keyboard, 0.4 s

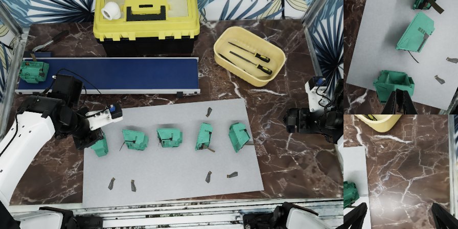R 378 724 293, 0 90 43, 100 -1 1, 92. L -209 754 255, 29 95 9, 41 -4 -91, 13. Camera 871, 0 92 39, 100 0 0

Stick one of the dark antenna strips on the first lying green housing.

L> a10 f6 s14 q5 x4
